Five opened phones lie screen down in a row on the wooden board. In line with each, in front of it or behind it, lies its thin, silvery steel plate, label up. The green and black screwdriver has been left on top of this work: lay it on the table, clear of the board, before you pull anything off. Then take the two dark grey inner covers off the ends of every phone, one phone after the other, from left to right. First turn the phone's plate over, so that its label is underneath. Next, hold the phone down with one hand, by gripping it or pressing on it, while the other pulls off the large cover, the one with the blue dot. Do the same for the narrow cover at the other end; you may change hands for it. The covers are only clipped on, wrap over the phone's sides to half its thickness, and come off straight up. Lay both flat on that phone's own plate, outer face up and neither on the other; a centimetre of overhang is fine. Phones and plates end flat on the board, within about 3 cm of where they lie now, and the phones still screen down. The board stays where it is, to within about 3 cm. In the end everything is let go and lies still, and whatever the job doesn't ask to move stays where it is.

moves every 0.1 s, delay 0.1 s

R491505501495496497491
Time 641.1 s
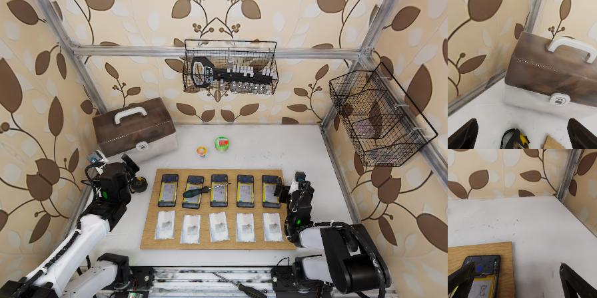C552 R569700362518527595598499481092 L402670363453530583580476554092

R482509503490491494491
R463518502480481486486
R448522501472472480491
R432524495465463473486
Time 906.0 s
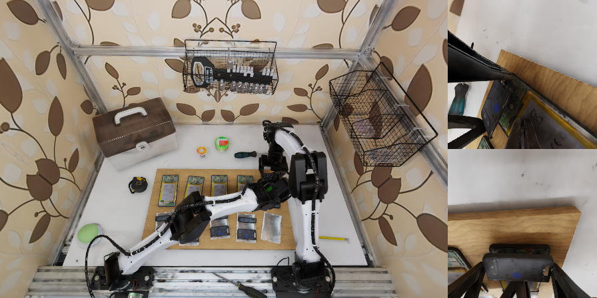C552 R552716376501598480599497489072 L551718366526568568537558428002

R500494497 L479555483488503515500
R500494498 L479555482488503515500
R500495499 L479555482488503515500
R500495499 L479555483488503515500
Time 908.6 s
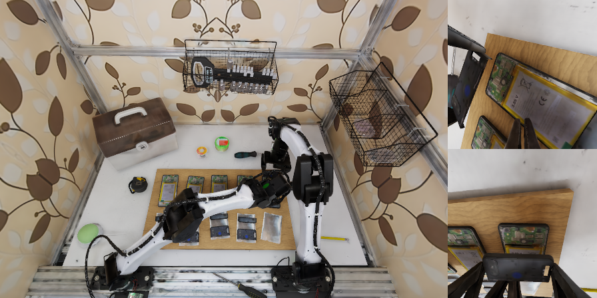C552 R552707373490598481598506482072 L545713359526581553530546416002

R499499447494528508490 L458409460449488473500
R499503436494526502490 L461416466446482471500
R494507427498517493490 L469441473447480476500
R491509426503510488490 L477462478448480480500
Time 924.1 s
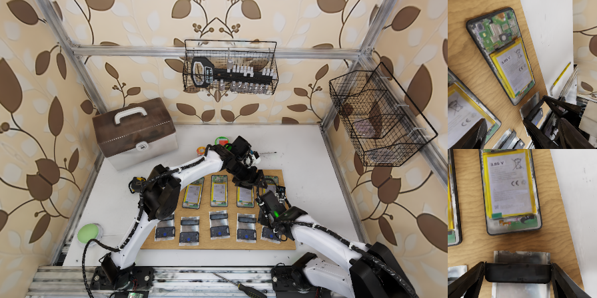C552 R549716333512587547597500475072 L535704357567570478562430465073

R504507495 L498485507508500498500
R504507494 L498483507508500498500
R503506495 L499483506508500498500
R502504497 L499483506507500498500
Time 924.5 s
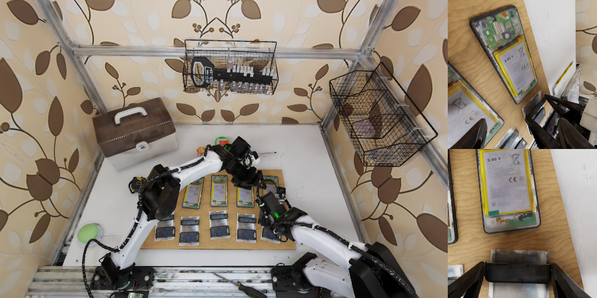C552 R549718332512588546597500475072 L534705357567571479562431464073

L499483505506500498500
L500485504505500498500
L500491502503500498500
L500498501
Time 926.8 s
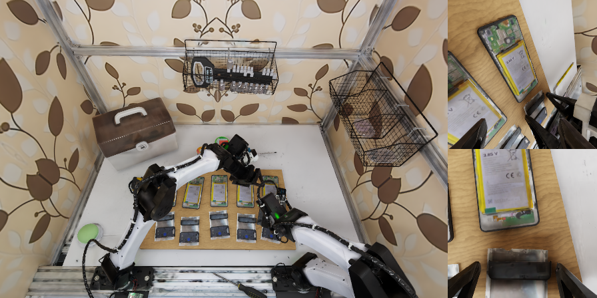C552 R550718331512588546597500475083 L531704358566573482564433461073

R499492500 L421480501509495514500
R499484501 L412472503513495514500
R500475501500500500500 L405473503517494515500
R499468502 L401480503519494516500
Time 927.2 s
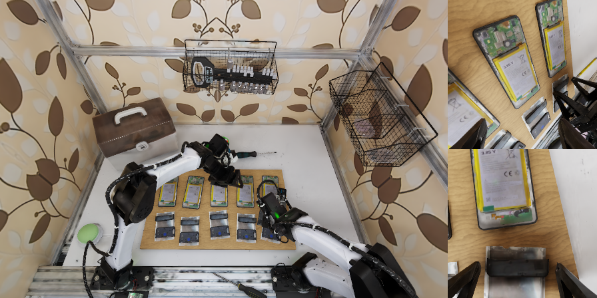C552 R550717331513588545597499475083 L507702358556582490575444464073

R503472500497494500500 L398485502521492517500
R508479497492489498500 L397486502522492517500
R516479501491485498500 L397486503524490518500
R519474507493482500500 L399485505525489519500
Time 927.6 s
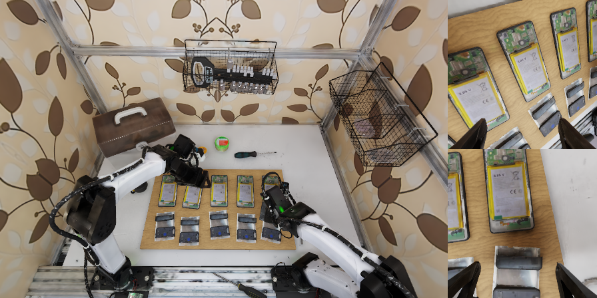C552 R552709332511589545598499478083 L474698356543590509586462465073

R521469513497480501500 L402485505526487520500
R521467516501478502500 L403486505525485521500
R520469518504479502500 L413488503522485520500
R521470518507480502500 L422488501519485519500
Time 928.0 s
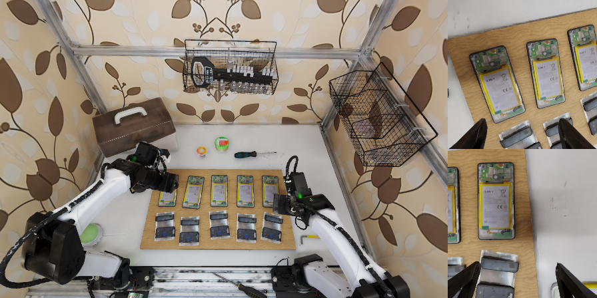C552 R562700337506590543599499487083 L443694355524591534595485474073

R516477514506486501500 L448492500513490514500
R513483509505491500500 L467494498508494509500
R504488506503493500500 L484496500505498505500
R499490505503495500500 L491497501503499504500
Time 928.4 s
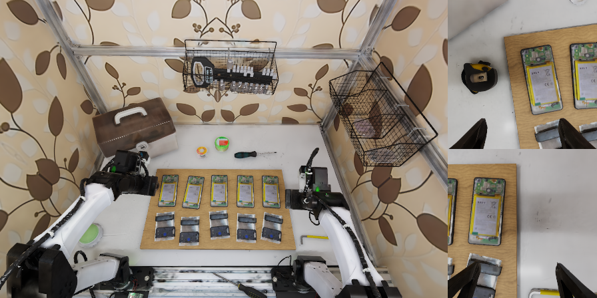C552 R570696340504588547600499495083 L428693354510589545599497484073

R497491505503496501500 L495496501503499503500
R496491505503497501500 L496495501503499503500
R496491505503498502500 L496495501503500502500
R497491505503498502500 L497495501503500502500
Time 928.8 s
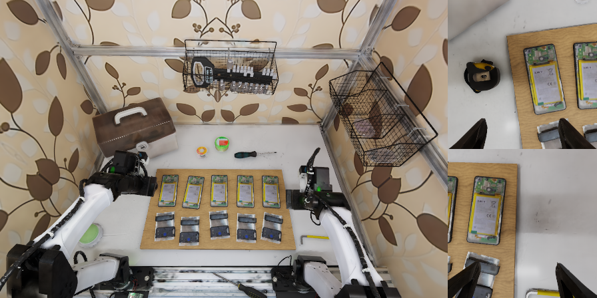C552 R570695340503588547600498498083 L427693354509589546599498484073

R497492505502499502500 L497495501503500502500
R498495503 L498497501
R499498501
hold
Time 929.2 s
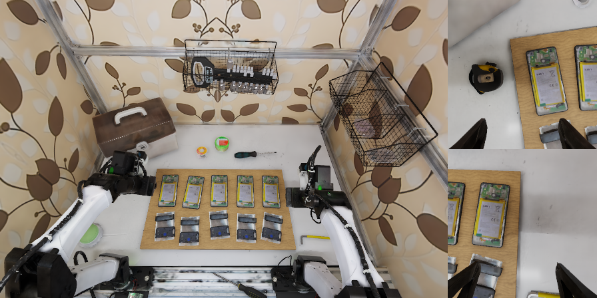C552 R569693342501587549600499499083 L426692354507587548599500485073

R500502499
hold
hold
hold
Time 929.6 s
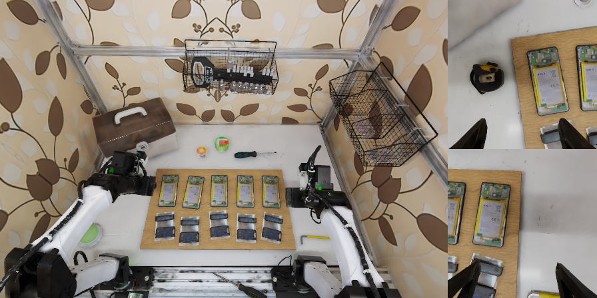C552 R569693341501587549600500499083 L426692354507587548599501485073

hold
hold
hold
hold
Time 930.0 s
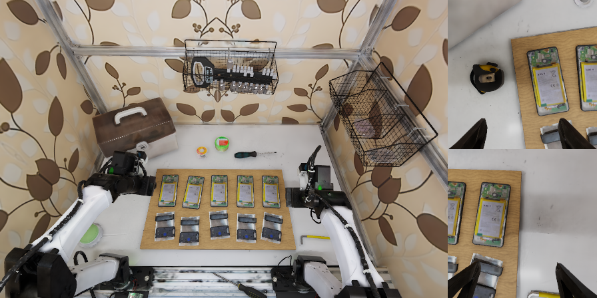C552 R569693341501587549600500499083 L426692354507587548599501485073

hold
hold
hold
hold
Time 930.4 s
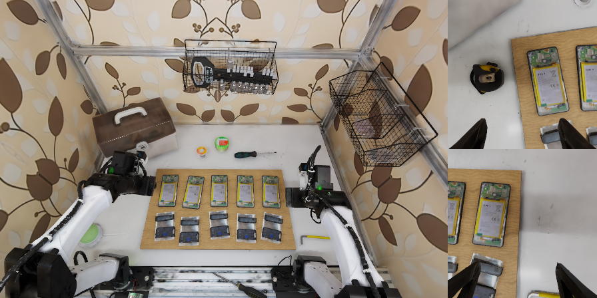C552 R569693341501587549600500499083 L426692354507587548599501485073

hold
hold
hold
hold
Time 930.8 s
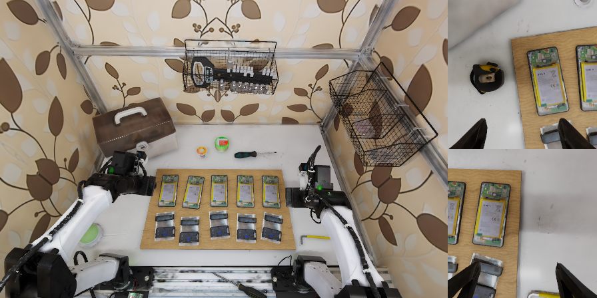C552 R569693341501587549600500499083 L426692354507587548599501485073

done
